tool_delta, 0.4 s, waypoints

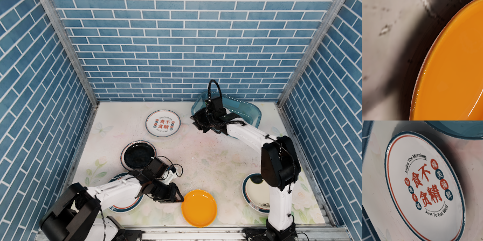R 69 743 612, -53 65 54, 43 76 -49, 27. L -4 841 260, 68 72 -13, 70 -70 -15, 32. Camera 890, 1 77 63, 100 -1 0

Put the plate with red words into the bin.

R463487520504509504501 L500500500500500500501
